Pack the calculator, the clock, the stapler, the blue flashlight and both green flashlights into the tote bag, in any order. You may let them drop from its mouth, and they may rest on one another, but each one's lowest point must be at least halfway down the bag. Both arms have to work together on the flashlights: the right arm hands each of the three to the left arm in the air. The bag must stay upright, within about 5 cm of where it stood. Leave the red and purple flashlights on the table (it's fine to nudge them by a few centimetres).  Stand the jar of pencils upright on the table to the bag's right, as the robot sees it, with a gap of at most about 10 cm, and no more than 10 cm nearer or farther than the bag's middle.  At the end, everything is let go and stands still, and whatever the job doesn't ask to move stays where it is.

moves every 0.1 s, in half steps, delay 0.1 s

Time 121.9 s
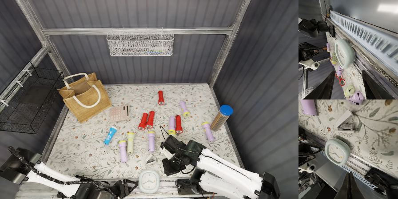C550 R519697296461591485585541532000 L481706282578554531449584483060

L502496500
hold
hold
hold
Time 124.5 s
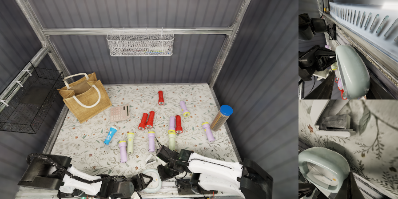C550 R514715294462591485586541532000 L498710289577556531447583482059

L518472498501500494500
L520472498501500492500
L520472498499500492500
L518474498499500492500
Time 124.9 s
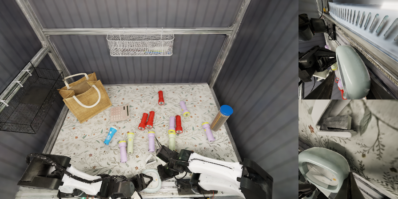C550 R514715294462591485585541532000 L499710289577556531447583482059

L512480499499500494500
L506490501
hold
hold
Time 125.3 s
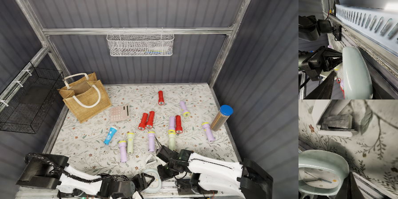C550 R514715294461591485585541532000 L501707289579553531450585482059

hold
hold
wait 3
L498502500500500500460
L498502500500500500460
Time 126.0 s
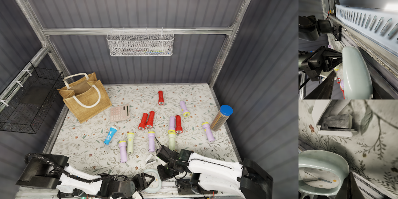C550 R514715294462591485585541532000 L501707289579554530450584482050

L498502500500500500460
L500500500500500500464
R515472508 L498500500500500500464
R529442513 L498500500500500500464
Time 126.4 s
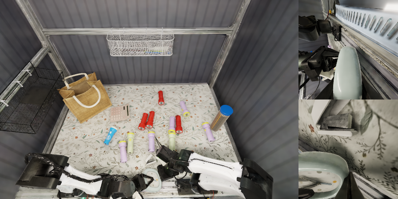C550 R514715294462591484585541532000 L501707289579554530450584482037

R542396526504504496500 L496470498
R551366535507504491500 L492440497
R567406571519522470500 L481400504498496496490
R584458605529540451500 L475376511497490494490
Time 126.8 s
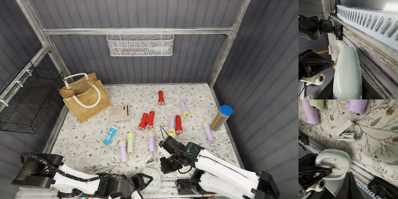C550 R516694303456589494585544528000 L500699289580552530452586481037

R592510624534552439500 L443390544489474491490
R588522638539558438500 L416416576483460490490
R573510632542554446500 L390446607475446487490
R557498629545550456500 L383458621472438483490
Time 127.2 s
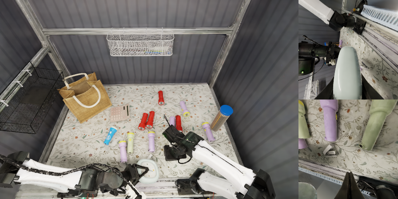C550 R526697317480598510598518512000 L494679296582543537466590472037

R543488605541540468500 L379466622466436480490
R537488586535532475500 L379474618464438478490
R528486559526522483500 L384476613462440476490
R522486540519516488500 L391466605461444472490
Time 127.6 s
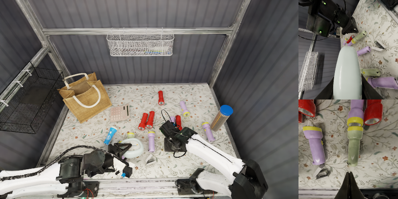C550 R530698329498597526600503497000 L474668319571537561495588453037

R517484528513510491500 L399452602461448466490
R516486524511508493500 L405436601462450460490
R514486520509506493500 L410432597464452456490
R514488520509506493500 L416434596464454456490
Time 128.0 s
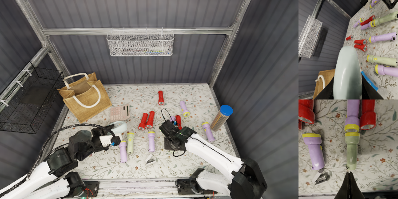C550 R531698332500596529600502494000 L454659340550537578530578444037

R512490515507506493500 L420440598464454456490
R509496509505504494500 L419444600463454454490
R506500503 L417442600465452452490
R504500498 L415440602467450452490
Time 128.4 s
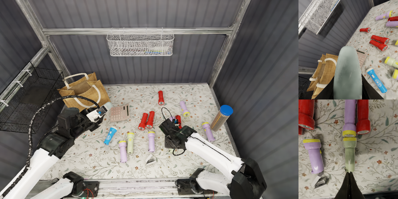C550 R532696334503594533600499492000 L436649360531542585562560449037

L413438602469450453490
L411442605469448453490
L406458609469446453490
L404472609467446454490
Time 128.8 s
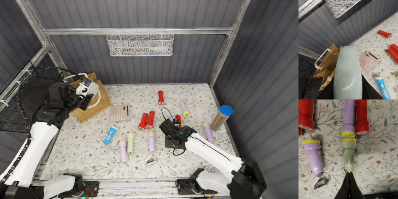C550 R533696334504594533600499492000 L419637380514548587586538466037

L400490608466448456490
L398502608468450459490
L406528597470456463490
L415548586471460467490
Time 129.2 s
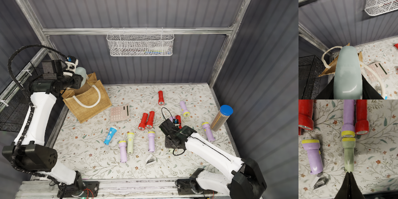C550 R533696334504594533600499492000 L400631401499556583598517489037

L449582549474474475490
L478600520482484482490
L498608496487492489490
L504590496497496494490
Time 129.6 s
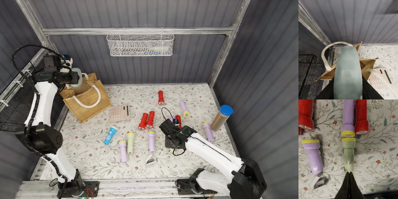C550 R533696334504594533600499492000 L390645410494567574600505503037

L506540503510498497490
L505502509518500500490
L503472510520500502490
L505466507518500502490
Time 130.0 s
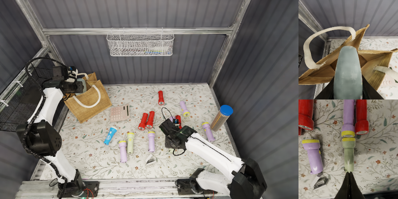C550 R533696334504594533600499492000 L390660409495571570600503504037

L506470503514500501490
L506476499508500499490
L506482497506500499490
L506482497
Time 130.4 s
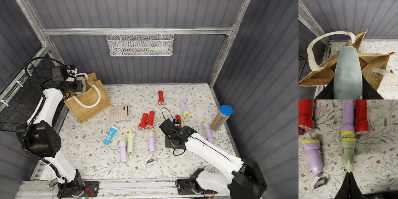C550 R533696334504594533600499492000 L390658410494568573600504504037

L506484497
L506488497
L506496499
L504504500
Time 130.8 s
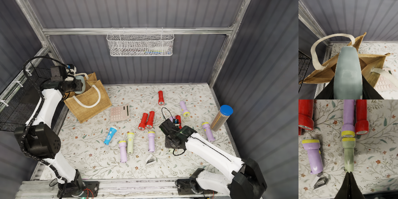C550 R533696334504594533600499492000 L390655410494566575600504505037

L502508500
L500508500
L500506500
L500504502
